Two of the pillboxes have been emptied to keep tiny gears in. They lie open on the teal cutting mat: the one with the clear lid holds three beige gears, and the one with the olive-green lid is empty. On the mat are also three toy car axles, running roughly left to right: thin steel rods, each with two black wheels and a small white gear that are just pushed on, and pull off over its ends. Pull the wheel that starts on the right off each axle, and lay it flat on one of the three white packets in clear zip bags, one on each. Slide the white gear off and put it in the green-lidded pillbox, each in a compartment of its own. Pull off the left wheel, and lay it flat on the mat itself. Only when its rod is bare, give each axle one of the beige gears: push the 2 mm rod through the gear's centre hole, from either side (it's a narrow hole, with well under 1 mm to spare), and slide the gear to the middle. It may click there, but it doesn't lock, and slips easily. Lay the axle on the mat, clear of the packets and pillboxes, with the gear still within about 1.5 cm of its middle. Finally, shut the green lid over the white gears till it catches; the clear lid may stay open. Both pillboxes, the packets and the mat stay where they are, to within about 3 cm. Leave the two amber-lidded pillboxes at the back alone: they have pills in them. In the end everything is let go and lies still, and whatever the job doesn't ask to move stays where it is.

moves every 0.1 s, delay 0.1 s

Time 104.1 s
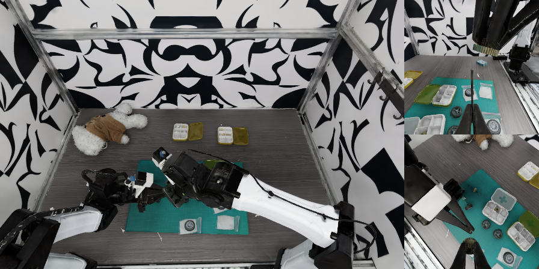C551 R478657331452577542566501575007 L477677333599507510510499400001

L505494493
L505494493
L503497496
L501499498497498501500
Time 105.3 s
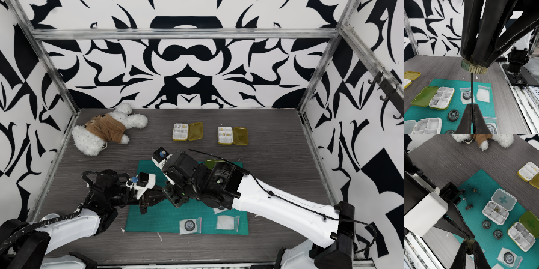C551 R478657331451577542566501575007 L479674331599507510511498401001

R501502500 L500498501
R501502500 L500498501
R501502500 L500498500
L500498500
L500498500
R501502499
hold
L499498500
L498497500
L500497499
L502498496
R501502500 L503498496
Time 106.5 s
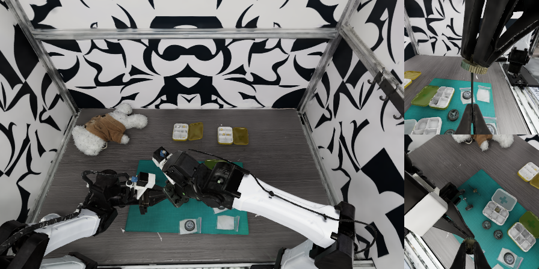C551 R478657331451577542566502575007 L478674331599508511511498401001

R501502500 L503499497500500500500
R501503500 L504499496
R500503500 L504499495
R500503500 L503499496
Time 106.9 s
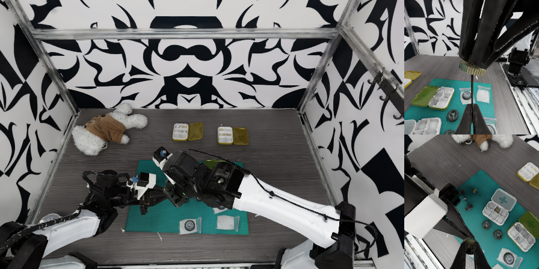C551 R478657331451577542566501575007 L479673331599508511512498401001

L502500497
L501500497
L501500497
L501500497
L501500497
L500500497
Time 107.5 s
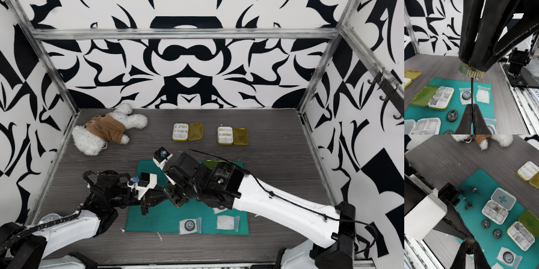C551 R478657331452577542566501575007 L479673331599508512512497401001

L500500497
L500499497
L500499498
L500499498
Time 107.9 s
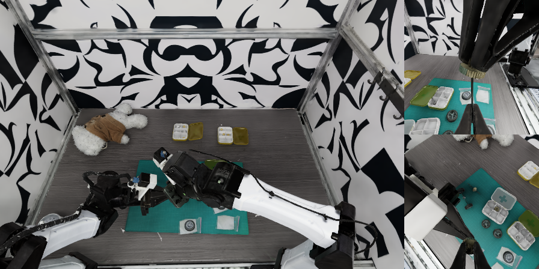C551 R478658331452577541566501575007 L479674330599508512512497401001

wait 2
L500499499
L500498499
R500501500495500494495 L500498499
R500502500489500488495 L500498499
R501504500484500483495 L501498499
R502505499481500482509 L501498499
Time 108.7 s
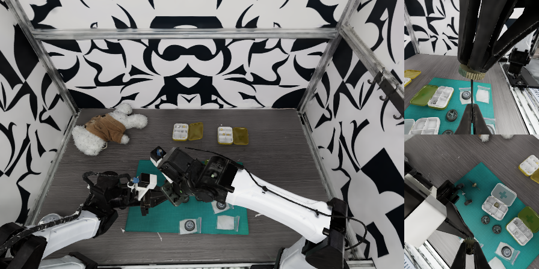C551 R478658331459584536566500575007 L479674330599508512513497401001

R504510497486500488500 L501498498
R504516496491501493500 L501499497
R504512497496501498500 L501500498
R503507500 L500505500
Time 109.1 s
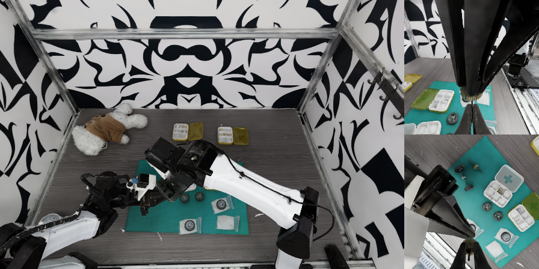C551 R478662330472593523566501575007 L480672330599506511511500401001

R502505503 L499508503496499502500
R502506503502502502500 L499507503496499502500
R501499504502502503500 L499507503496498502500
R501497503503502504500 L499503503
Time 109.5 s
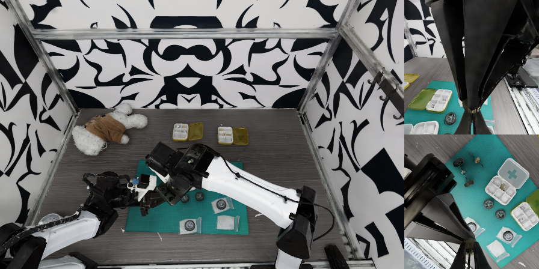C551 R479667329474594521565501576007 L480673329599507510510498400001

R501498503503502504500 L499501504
R501500503503502504500 L499500504
R501502503502502503500 L499499504
R501501503502502502500 L499498503
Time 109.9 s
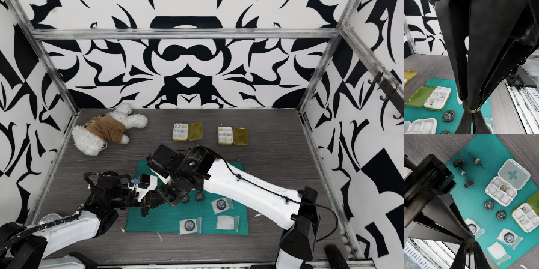C551 R479668330473594522565501576007 L480674329599508510510496401001

R501500502 L500496502
R502500501 L500496501
R502500501 L500496501
R502499500 L500496500
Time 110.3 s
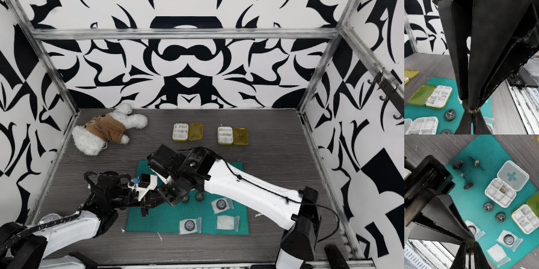C551 R478669330472593524566501575007 L480674330599509511511496401001

R502499500 L500496500
R502499500 L500496500
R502499500 L500496500
R502500500 L500496500
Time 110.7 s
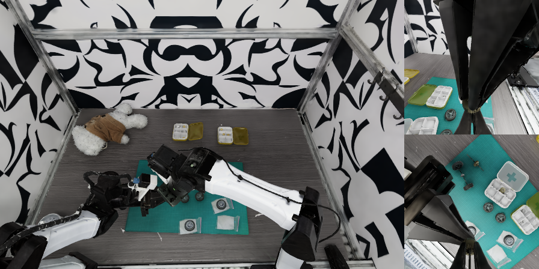C551 R478668330471593524566501575007 L480674330599509511512496401001

R502500500 L500497500
R502501500 L500498500
R502501499 L500498500
R502501499 L500498500
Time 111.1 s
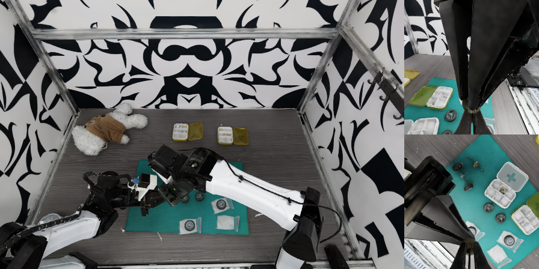C551 R478668330471592524566501575007 L480674330599508511512497401001

R502501500
R502502499
R501500500500500499519
R501499500500500500519
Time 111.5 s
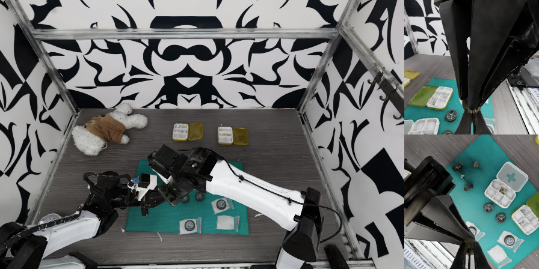C551 R479668331471592525567501574011 L480674330599508511512497401001

R502497495499499500512
R501494489
R509490482
R516486477498498501500
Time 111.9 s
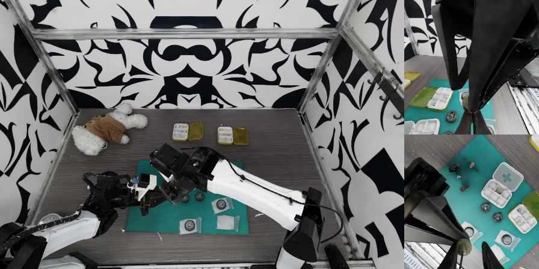C551 R480667332471592527568500573026 L480673330599507511511498401001

R523484475499495502500 L494512502498500510500
R526482476501493503500 L488524504496499520500
R519482486506488510500 L484535503493500529500
R508479497510482517500 L480554499487499536500
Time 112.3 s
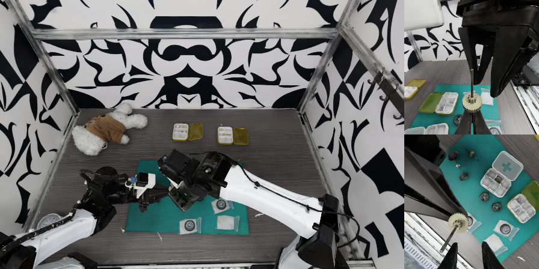C551 R488667326472593525567500575026 L479667331599509512511510401001

R499478505514478522500 L478571493482499541500
R491475512516476525500 L475576488481499544500
R485474512518473527500 L472574486481499546500
R482471511519472528500 L469573483482500546500
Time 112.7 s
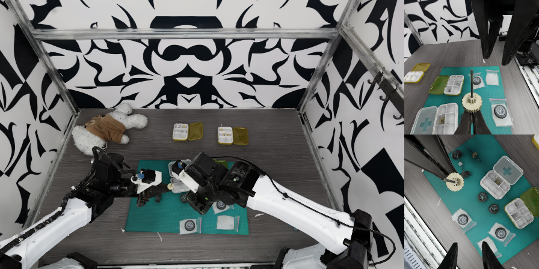C551 R495669326459587525556502583026 L476673335593535514510514401001

R480469508517477523500 L467571479482500545500
R478466504514483518500 L466568476482501544500
R478467502511487514500 L466563476483501543500
R483471500508491512500 L464559477484500543500
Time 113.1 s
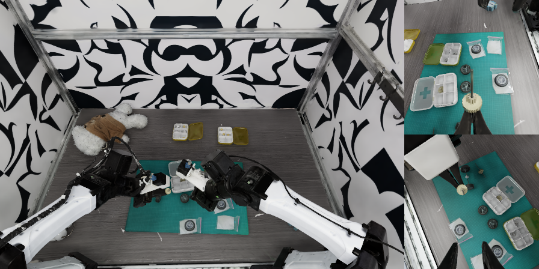C551 R494668329444579525543502590026 L471685336575564514508512401001

R487474499507493510500 L463555477485500543500
R488476499506494509500 L461553477486500543500
R491479499505495507500 L459551477486500544500
R494484500504497505500 L458549477486500544500
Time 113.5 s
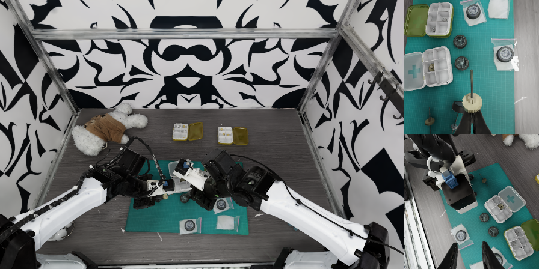C551 R492665329438575524538501593026 L467695336551585512505511401001

R496488501503499503500 L457550477487500543500
R498490502502500502500 L456551477487499541500
R498493501 L460548476487499533500
R499497501 L465542477488498526500
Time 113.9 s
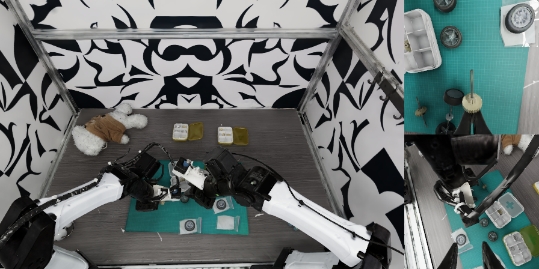C551 R490662329435572525536500593026 L462706336524597510501510400001

R500500500 L470536477489498519500
L474535476489498515500
L475532473488499514500
L476526473487499513500
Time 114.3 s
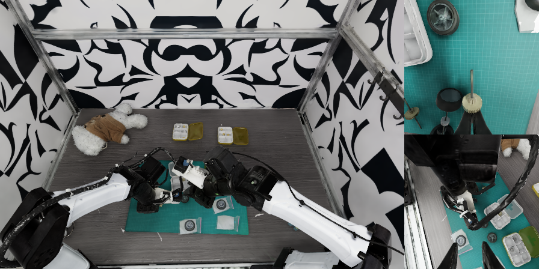C551 R490661329434571525536500593026 L460712337516598511501511401001

L477521473487499512500
L477519472487499512500
L476520471487499513500
L476520470486499513500
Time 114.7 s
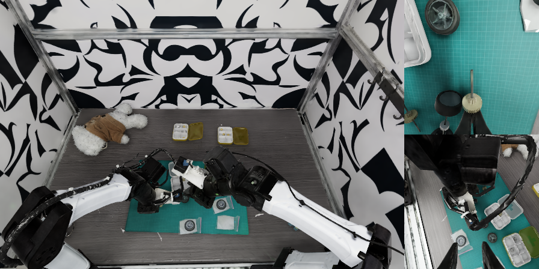C551 R490661329434571525536500593026 L460713337515598511501511401001

L477517472487499512500
L481511476489500510500
L486505482492500507500
L490502486494500505500
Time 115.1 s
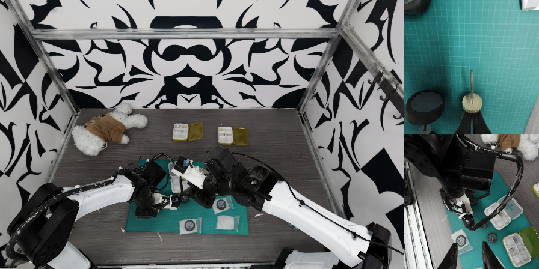C551 R490661329434571525536500593026 L456718333508600504501504400001

L493501490496500503500
L495501493497500502500
L498500497
hold
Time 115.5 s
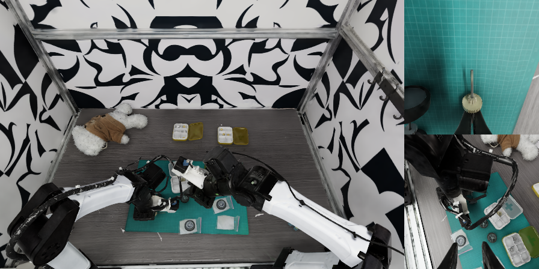C551 R490661329435571525536500593026 L454718330505600500502500400001

hold
L502499502
L502499502
L502499502
L502499502
L502499502
L502499502
L502500502
L502499502
L502499502
L502499502
L501499501500500499514
L501499500500500499509
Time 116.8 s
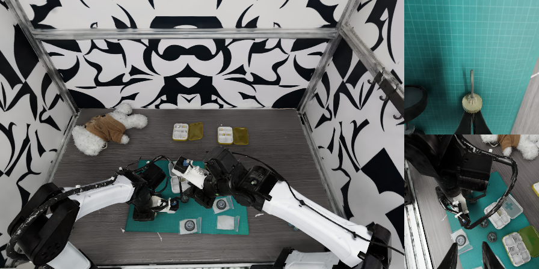C551 R490662329435571525536500593026 L454718329504600499502499400002

L500489500500500500506
L500480500
L498468503501505502500
L495459504501509505500
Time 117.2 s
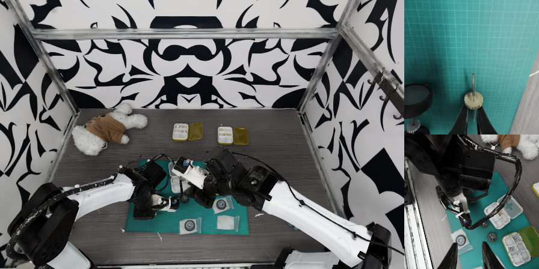C551 R490662329435571525536500593026 L455716330505600499501499400009

L486466521501514508500
L476478537501518510500
L470493543500519512500
L466504543499519514500
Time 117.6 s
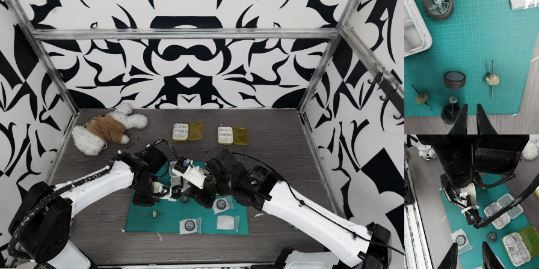C551 R490662329435571525536500593026 L454705340502600503490504401009

L476504523498516511500
L485500509499512507500
L490498498499507504500
L492498497498504503500
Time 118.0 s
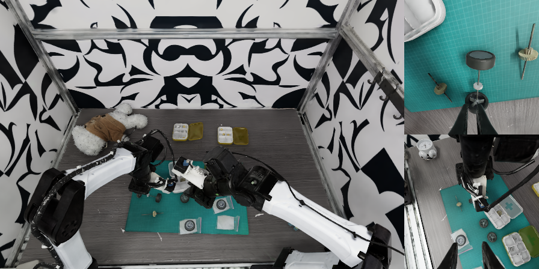C551 R490662329435571525536500593026 L448707349494600503478502402009

L493498497499502502500
L493498497499502502500
L494498498
L495498498
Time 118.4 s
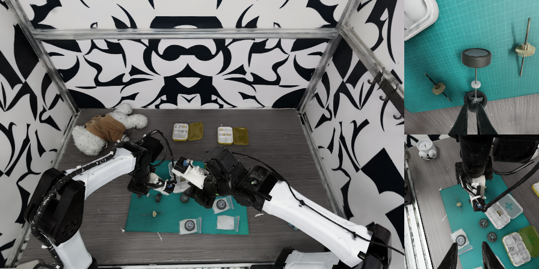C551 R490662329435571525536500593026 L448707349493600503475501403009

L497498499
L499498499
hold
hold
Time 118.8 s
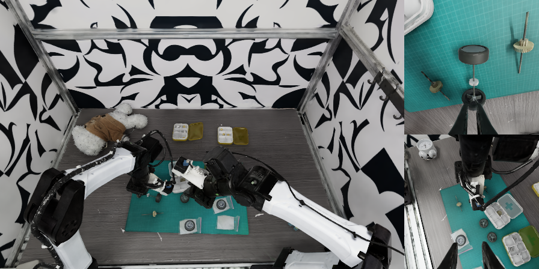C551 R490662329435571525536500593026 L447707349491600502474500403009

hold
hold
hold
hold
hold
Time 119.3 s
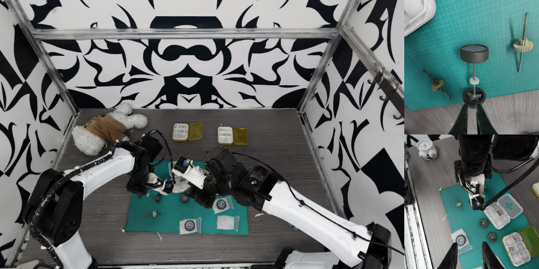C551 R490662329435571525536500593026 L447706349492600503474501403009

hold
L501506498
L502511496
L502516497
L503519501
L504514505
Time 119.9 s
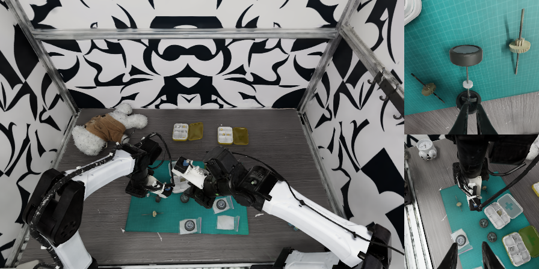C551 R490662329435571525536500593026 L446709347491600501474499403009

L505510505
L505508505
L504507503
L503507502
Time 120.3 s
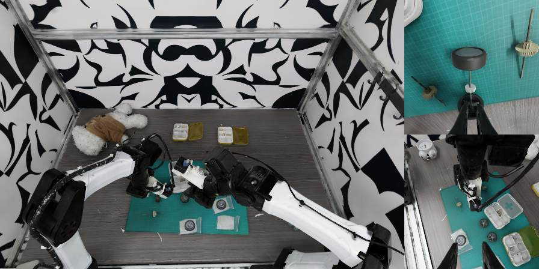C551 R490662329435571525536500593026 L446710348492600503474501403009

L503507501
L502507501
L501507500
L501504499
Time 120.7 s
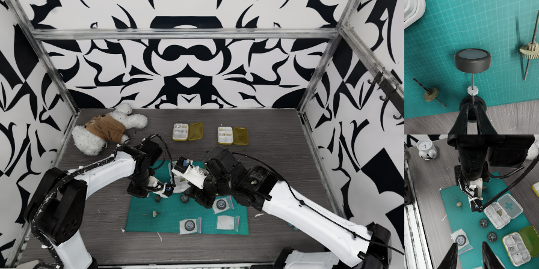C551 R490662329435571525536500593026 L446711348492600503475501403009

hold
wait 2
L501503500
L502506500
L502506500
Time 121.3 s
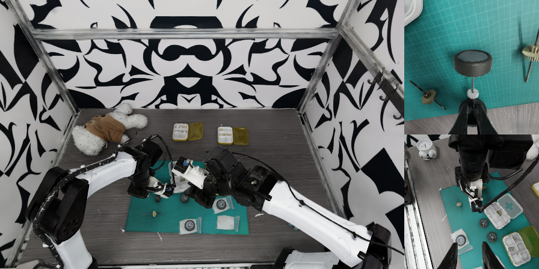C551 R490662329435571525536500593026 L447712348492600503475501403009

L502507500
L501507500
L501507499
L501505499
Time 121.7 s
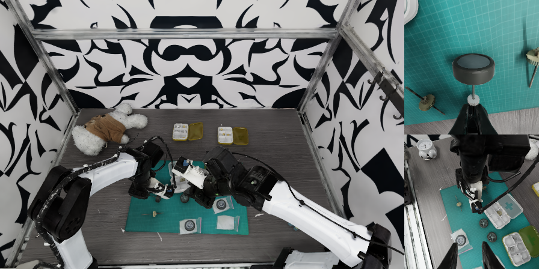C551 R490662329435571525536500593026 L447714348492600503475500403009

L501503500
hold
hold
hold
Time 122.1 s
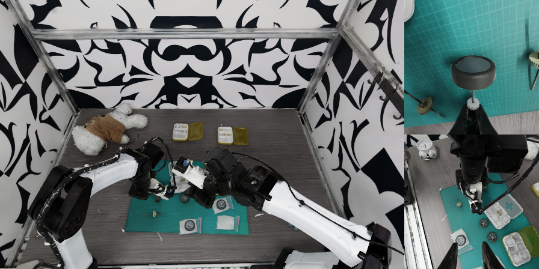C551 R490662329435571525536500593026 L447715348492600503475501403009

hold
R500500500500500500536 L500501499499500500491
R500500500500500500536 L500500499499500499491
R500500500500500500519
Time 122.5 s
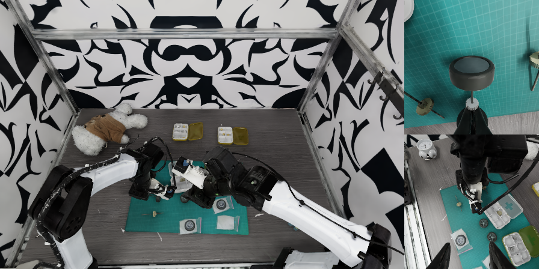C551 R490662329435571525536500593052 L447715348492600503475501403001

hold
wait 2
L500490499499498491500
L500480499498496482500
L504472498498496474500
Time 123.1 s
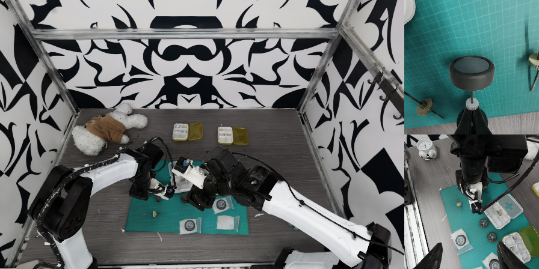C551 R490662329435571525536500593062 L447715348495600501477500403001

L507465499499496470500
L516464496500498468500
L521466493499498467500
L524469489498499467500
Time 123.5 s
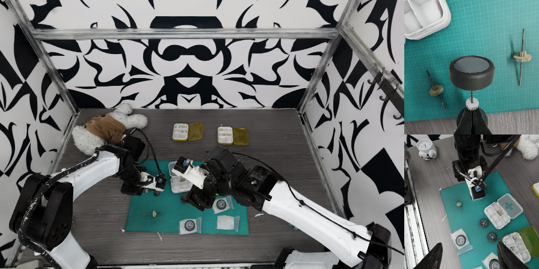C551 R490662329435571525536500593062 L447708348522598500485504401001

L527469490499498467500
L529468490500498466500
L530467491501497465500
L530465494502496465500
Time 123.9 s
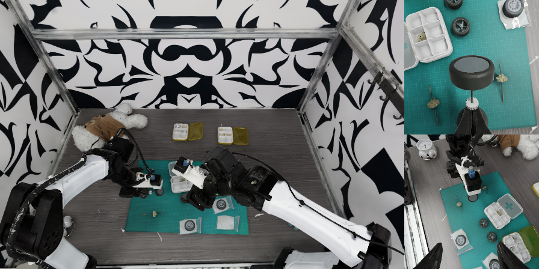C551 R490662329435571525536500593062 L453702343549587497490503401001

L530464495502495465500
L530462496502495464500
L529461497502494464500
L529460497502495464500
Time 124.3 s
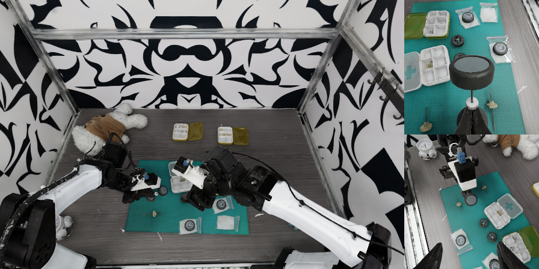C551 R490662329435571525536500593062 L460697339573568499496502400001

L529458498502495464500
L528457499503495463500
L528455499504495463500
R484500506 L528452499505496463500
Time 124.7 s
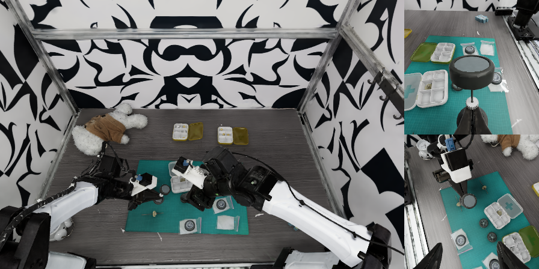C551 R490662329435571525536500593062 L467692335590543504506497400001

R467499512 L528447500506496463500
R461503515 L521450505509497471500
R465506516 L515456504509498478500
R473507515502502502500 L510463503509499484500
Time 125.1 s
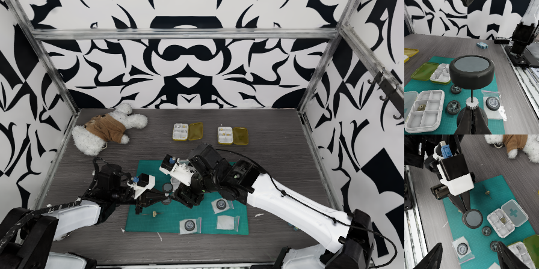C551 R481663331436573522534501594062 L473688334598520509510492401001

R475504515502501503500 L506467504510500488500
R482500512502501504500 L504473505510500492500
R489497508502501504500 L502481503508500495500
R495495505502501503500 L501486502507500497500
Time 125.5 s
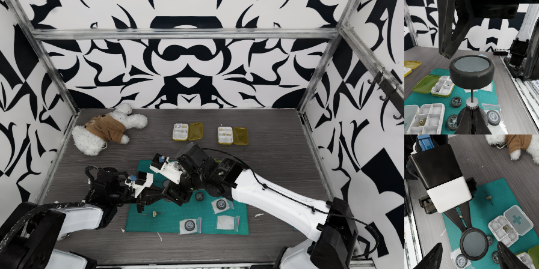C551 R474667334436573523534501594062 L474682335599510510510494401001

R497495504502501502500 L501488501506500497500
R497496503 L501489501506500498500
R497496503 L501491501505500498500
R498497503 L501494500503500499500
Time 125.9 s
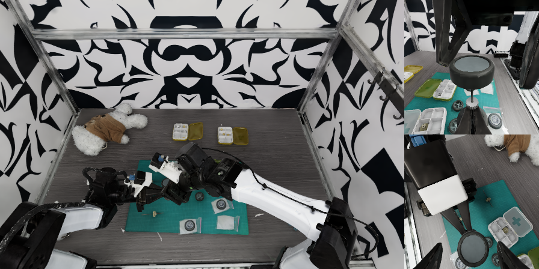C551 R474666335435572523535501594062 L475680335599508510510497401001

R499498502 L501496500
L500498500
hold
hold
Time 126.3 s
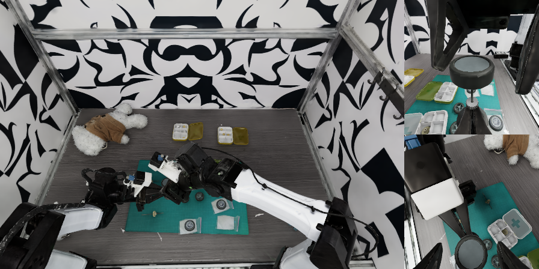C551 R473665335434571524535501594062 L475679335599507510510499400001

hold
R500500500500500500466
R500500500500500500466
R500500500500500500481
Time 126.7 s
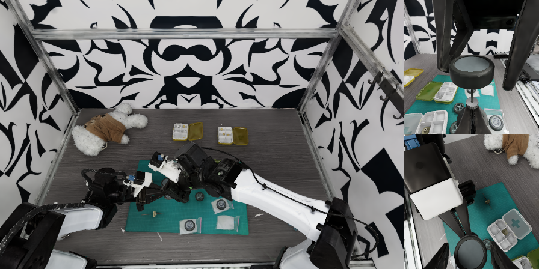C551 R473665335434571524535500594040 L475679335599507510510499400001

R500501500500500500494
R500501500500500500494
R500501500500500500494
R501495501500500500504
R501489501
R501484502
R502481502
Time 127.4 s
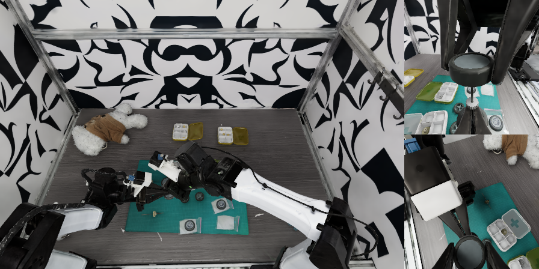C551 R473664335434571525535500594034 L475679335599507510510499400001

R505485517500502500500
R510492531499503498500
R524512530498504497500
R535527521497503496500
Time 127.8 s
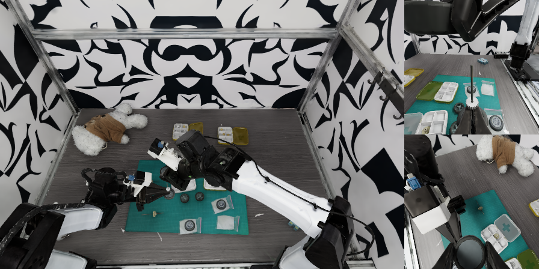C551 R473657343434569529540500592034 L475679335599507510510499400001

R543543495497502497500
R545546479499501499500
R544541471502501501500
R541535474504501504500
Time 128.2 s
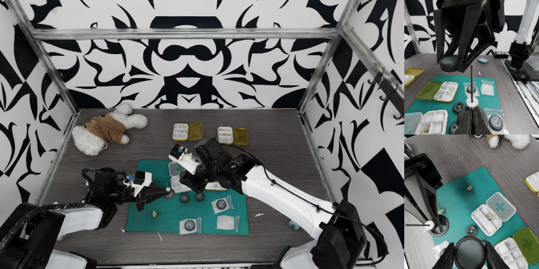C551 R488673343441575529546502589034 L475679335599507510510499400001

R540536478504502504500
R541540480504503503500
R540542479503503503500
R540542478503502503500
